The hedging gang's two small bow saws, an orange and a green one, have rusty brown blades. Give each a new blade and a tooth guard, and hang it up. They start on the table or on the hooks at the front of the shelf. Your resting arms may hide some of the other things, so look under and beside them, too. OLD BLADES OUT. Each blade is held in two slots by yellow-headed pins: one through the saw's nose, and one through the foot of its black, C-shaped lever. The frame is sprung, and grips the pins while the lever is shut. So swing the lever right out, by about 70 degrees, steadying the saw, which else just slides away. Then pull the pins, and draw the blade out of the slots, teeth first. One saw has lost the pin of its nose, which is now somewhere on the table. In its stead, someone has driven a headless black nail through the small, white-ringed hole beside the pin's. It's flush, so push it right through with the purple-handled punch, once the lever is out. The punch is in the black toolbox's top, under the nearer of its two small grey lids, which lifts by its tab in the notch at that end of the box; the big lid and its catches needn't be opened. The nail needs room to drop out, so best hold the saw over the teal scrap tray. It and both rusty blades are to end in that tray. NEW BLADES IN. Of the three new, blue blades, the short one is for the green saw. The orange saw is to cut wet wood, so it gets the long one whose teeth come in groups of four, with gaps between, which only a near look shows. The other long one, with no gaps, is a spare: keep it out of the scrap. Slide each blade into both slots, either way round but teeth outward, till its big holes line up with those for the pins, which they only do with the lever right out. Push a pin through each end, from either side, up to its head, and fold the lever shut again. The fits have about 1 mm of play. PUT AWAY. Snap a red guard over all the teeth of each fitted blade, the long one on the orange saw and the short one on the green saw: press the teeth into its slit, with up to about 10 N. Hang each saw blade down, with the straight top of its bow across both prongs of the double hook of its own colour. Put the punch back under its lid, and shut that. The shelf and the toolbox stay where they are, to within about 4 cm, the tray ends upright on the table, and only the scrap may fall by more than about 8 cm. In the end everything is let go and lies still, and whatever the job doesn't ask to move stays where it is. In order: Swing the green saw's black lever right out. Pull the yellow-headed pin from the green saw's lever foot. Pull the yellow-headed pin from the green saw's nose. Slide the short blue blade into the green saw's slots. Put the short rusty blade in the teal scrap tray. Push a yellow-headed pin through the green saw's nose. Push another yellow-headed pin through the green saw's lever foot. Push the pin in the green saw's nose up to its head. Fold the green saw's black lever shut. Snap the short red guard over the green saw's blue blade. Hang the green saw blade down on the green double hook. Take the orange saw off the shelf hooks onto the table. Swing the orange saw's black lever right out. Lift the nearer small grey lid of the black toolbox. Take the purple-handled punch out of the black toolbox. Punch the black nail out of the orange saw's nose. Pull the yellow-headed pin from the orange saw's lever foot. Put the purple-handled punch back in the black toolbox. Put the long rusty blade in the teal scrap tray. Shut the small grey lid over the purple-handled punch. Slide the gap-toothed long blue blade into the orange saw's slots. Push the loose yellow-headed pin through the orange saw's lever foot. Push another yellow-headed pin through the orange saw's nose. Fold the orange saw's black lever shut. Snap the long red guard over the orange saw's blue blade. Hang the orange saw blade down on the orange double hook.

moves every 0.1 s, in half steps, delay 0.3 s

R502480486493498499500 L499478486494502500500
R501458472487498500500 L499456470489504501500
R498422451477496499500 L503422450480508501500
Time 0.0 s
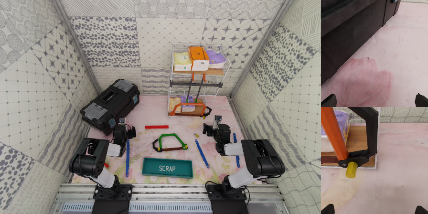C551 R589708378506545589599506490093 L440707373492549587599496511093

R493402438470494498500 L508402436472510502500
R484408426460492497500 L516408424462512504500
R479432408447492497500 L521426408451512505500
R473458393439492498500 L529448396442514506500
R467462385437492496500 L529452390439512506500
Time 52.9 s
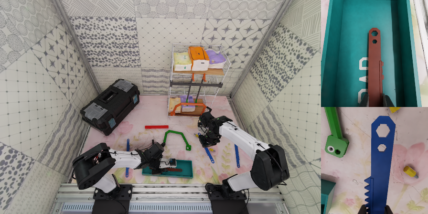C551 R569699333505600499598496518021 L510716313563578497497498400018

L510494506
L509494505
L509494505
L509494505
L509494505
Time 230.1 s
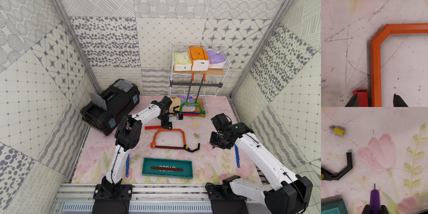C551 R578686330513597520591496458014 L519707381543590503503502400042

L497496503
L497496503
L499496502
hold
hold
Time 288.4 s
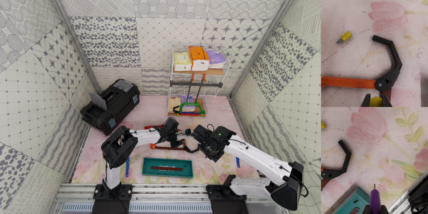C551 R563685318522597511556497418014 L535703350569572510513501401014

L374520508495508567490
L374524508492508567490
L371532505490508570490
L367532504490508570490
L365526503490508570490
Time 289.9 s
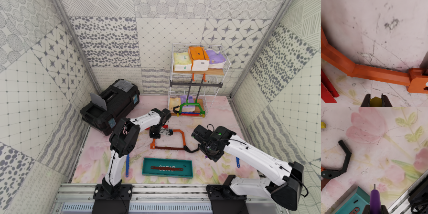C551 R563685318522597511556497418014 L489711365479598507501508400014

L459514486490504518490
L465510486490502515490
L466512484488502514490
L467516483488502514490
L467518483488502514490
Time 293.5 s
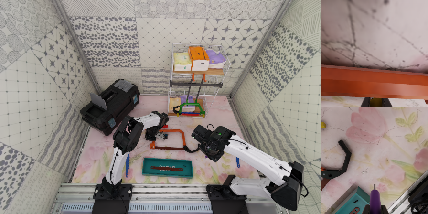C551 R563685318522597511556497418013 L480719364463593502498502400016

R434490543535506546490
R431494543535506546490
R427496545535506546490 L502482501
R423494547535506548490 L500464500
R420490550538506551490 L495440493501498498506
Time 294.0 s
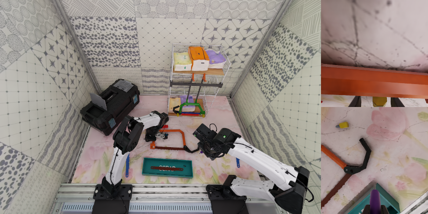C551 R557683323507597524554517417013 L480719364463593503498502400036

R419484552539506552490 L487420481501494498506
R417480553541506554490 L473426467507480495500
R418474556541506554490 L466440457511466491500
R418470559542506555490 L455464445512456489500
R418466559545506555490 L451482437512452486500
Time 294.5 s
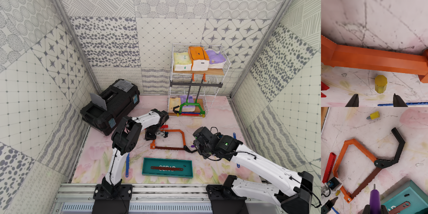C551 R546684330486589542543544421013 L480712364465593504499504400042

R419460557547508556490 L457490442516450485500
R421454558547508556490 L466488450518448482500
R422448560548508557490 L476482461521448481500
R422448560547508559490 L481480467521448481500
R422448557547508559490 L486478470521448481500
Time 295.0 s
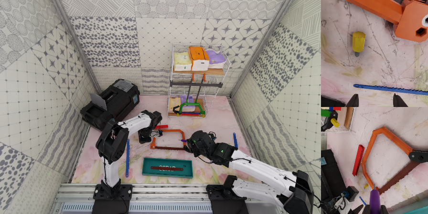C551 R535684338467573559527567431013 L470705354470595504524511404042

R423442555548508560490 L491474474518448482500
R426434552552508563490 L498470477518448482500
R429428549552508566490 L506466481518448482500
R433422548552508566490 L511460481517448483500
R437416543553508567490 L514456483516448485500
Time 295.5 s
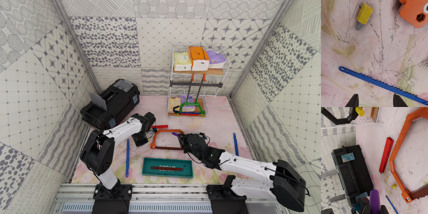C551 R523684347455550574507584446013 L465699348479597509553519417042

R440412539553506570490 L522450487513448485500
R444410534553506570490 L529442494514448483500
R463406521545504558490 L533436499518446482500
R479398509536502547490 L531434498518446482500
R494400498530500536490 L528436495517446483500
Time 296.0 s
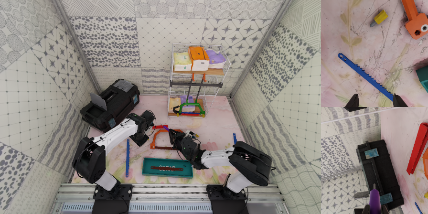C551 R510685356450523583483592465013 L467691345485598514577520440042

R497422495522500527490 L528436498517446483500
R498440493518498518490 L527440499517446483500
R497450492515498516490 L527440502519446484500
R497458492512498513490 L529444506517446486500
R497468495508498509490 L531448510519446487500
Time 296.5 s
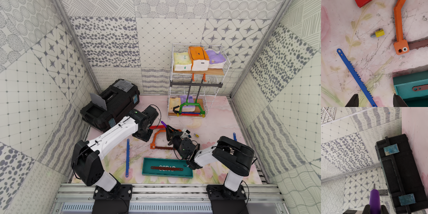C551 R507678359450504586467592477013 L473679345491597521594515469042

R500478497506498505490 L531458516519444487500
R500486500 L531470519516444490500
R500492500 L536476523516444490500
R500496500 L537478527519444490500
L542480531519444490500
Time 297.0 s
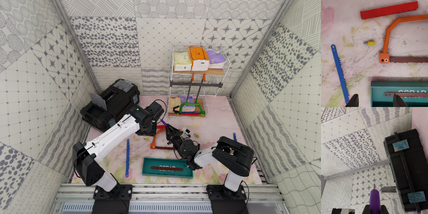C551 R507673358449496586463591481013 L481668345496595530600504500042

L542484534520444489500
L545486536520444489500
R502504501 L545490536520444489500
R502504501 L529494528516458493500
R502504501 L525496527515462495500
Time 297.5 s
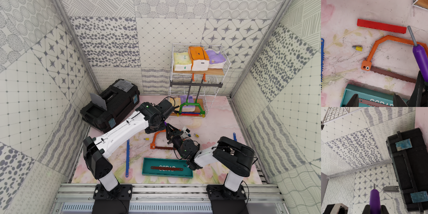C551 R507672358449495586462591483013 L490664349494593536595494530042

L522496524515464497500
R500504500 L528494526515466497500
R498504499 L518498518513476500500
R498504499 L511502515510478501500
R498504499 L507500514509480502500
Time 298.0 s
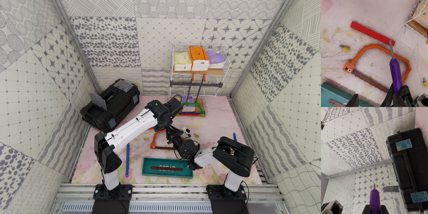C551 R507672358449495586461591483013 L499662353492590542584484552042

R500504500 L511498515510482501500
L512502513509484502500
L512504510507484504500
L512502513509484505500
L511502512509486505500
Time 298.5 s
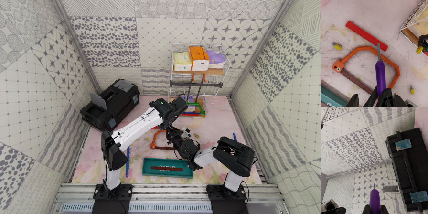C551 R507672358449495586462591482013 L503661355490589544576478561042

L502504507508490507500
L499504504505494507500
L496504505505496507500
L497504503505498507500
L497506503503498508500
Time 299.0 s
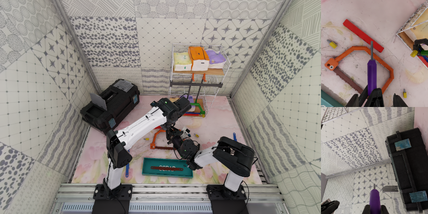C551 R507672358449495586462591482013 L506661356489588546571475566042

L497506503503498508500
L497506503503500508500
L499504502
hold
hold
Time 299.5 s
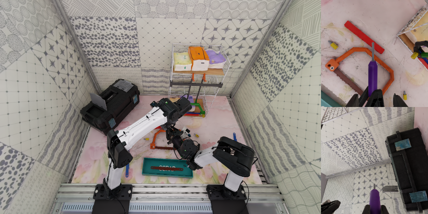C551 R507672358449495586462591482013 L505661356486588546570476567042

hold
hold
hold
L496514507
L491524516
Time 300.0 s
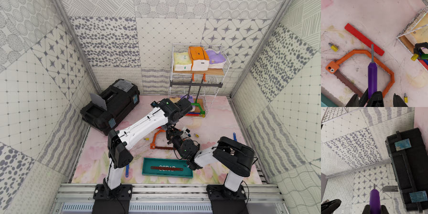C551 R507672358449495586462591482013 L505661357485587548571476566042

L490532521
L490524523
L493508523504502493500
L496498520505502491500
L497492519505502491500
L494492516505502491500
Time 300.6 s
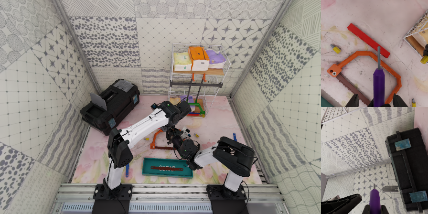C551 R507672358449495586462591482013 L504668358481587545572480567042

L493492515503502490500
L493494515503502490500
L493490515503502490500
L495484512505502488500
L498480509505502488500
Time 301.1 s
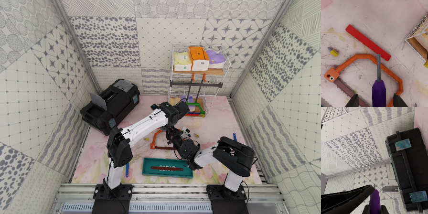C551 R507672358449495586462591482013 L503672360481587546572481567042

L499478504503502490500
L499476504503502490500
L497476503503502490500
L497476503503500490500
L499480502502500491500
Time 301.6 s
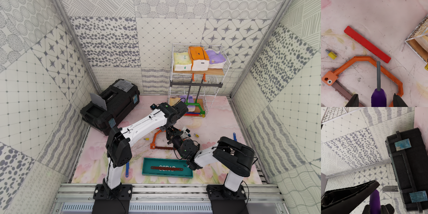C551 R507672358449495586462591482013 L503673361482587546572480566042

L500488500
hold
hold
hold
hold
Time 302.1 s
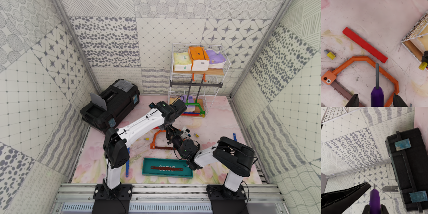C551 R507672358449495586462591482013 L502670362485587548571476566042

hold
L500502503500500500460
L500502503500500500460
L500500503500500500481
L500502500500500500488
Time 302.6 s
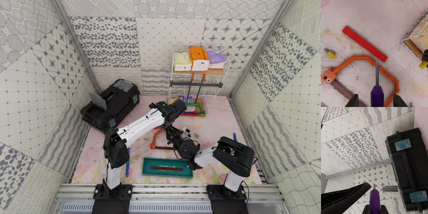C551 R507672358449495586462591482013 L502670361485587547571476566042

L500502500500500500488
L500500500500500500488
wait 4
R500500500500500500529
R500500500500500500529
R500500500500500500523
hold
hold
